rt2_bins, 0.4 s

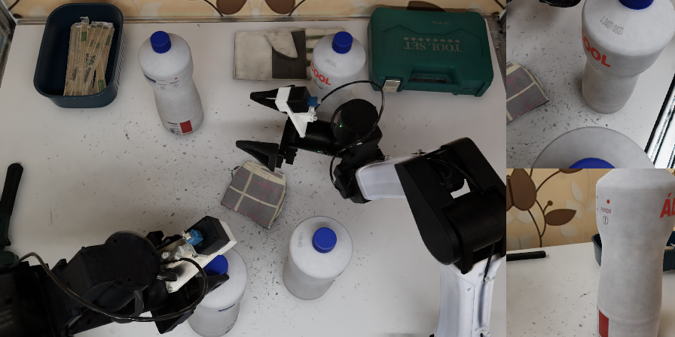R 399 8 146, 24 97 3, 97 -24 -2, 90. L 123 56 255, 32 -67 -67, -88 -47 5, 30. Camera -1 -2 854, 40 1 -92, 0 -100 -1

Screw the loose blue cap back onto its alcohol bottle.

0 128 128 128 128 128 128 0 129 128 127 128 126 129 218
